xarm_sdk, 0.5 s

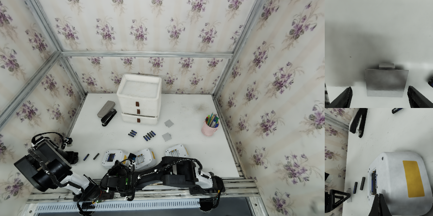R 138 196 65, 79 39 -47, -15 -63 -76, 0. L 176 486 22, 13 2 -99, 1 -100 -2, 73. Camera -145 -16 882, 64 -7 -77, -6 -100 3
right.set_servo_cartesian([138.5, 196.2, 65.4, -121.7, -26.2, -48.6])
right.set_gripper_position(0)
left.set_servo_cartesian([176.1, 485.6, 22.0, -178.9, -7.3, 0.3])
left.set_gripper_position(648)

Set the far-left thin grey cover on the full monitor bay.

right.set_servo_cartesian([138.4, 196.4, 65.4, -121.6, -26.1, -48.6])
left.set_servo_cartesian([171.5, 477.6, 12.8, -180.4, -6.6, -0.6])
left.set_gripper_position(654)
